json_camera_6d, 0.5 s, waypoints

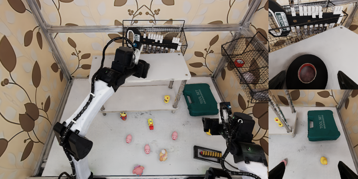R 383 143 734, 1 -26 96, 100 -2 -1, 93. L 25 -125 744, 44 -35 83, 88 36 -32, 91. Camera 882, -2 -64 -77
{"right": {"position": [0.383, 0.143, 0.734], "rotation": [-0.019, -0.965, -0.262, 1.000, -0.015, -0.015], "gripper": 0.093}, "left": {"position": [0.025, -0.125, 0.744], "rotation": [0.188, -0.868, -0.460, 0.879, 0.357, -0.316], "gripper": 0.091}}

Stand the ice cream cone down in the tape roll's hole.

{"right": {"position": [0.383, 0.143, 0.734], "rotation": [-0.019, -0.965, -0.261, 1.000, -0.016, -0.014], "gripper": 0.093}, "left": {"position": [-0.011, -0.015, 0.670], "rotation": [0.158, -0.809, -0.567, 0.862, 0.392, -0.320], "gripper": 0.072}}
